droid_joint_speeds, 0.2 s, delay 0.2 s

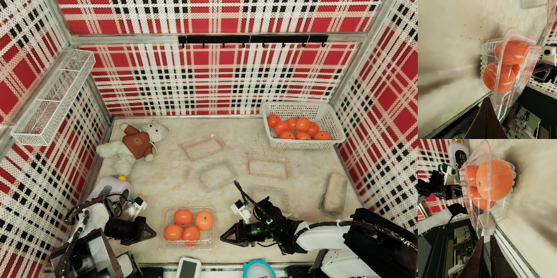R joints 52 81 15 34 -37 70, 110 0 76, -6 90 -43, 2 -43 -90, 12. L joints 28 70 29 -69 40 30, 127 251 68, 6 -69 -72, 6 -72 69, 0. Camera -120 55 890, 64 0 -77, -1 -100 0

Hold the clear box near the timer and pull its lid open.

[0.00, 0.01, 0.00, 0.01, 0.00, 0.00, 0.88, 0.00, 0.00, 0.00, 0.00, 0.00, 0.00, 1.00]
